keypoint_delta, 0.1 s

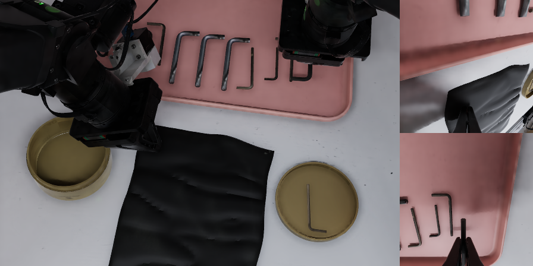R 160 652 430, 2 98 18, 99 0 -11, 4. L -40 683 320, 51 85 -10, 84 -52 -15, 0. Camera 701, 2 90 44, 100 -3 0

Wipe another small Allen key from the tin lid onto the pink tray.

R502517504505500498496500499 L499502499494504499494503499
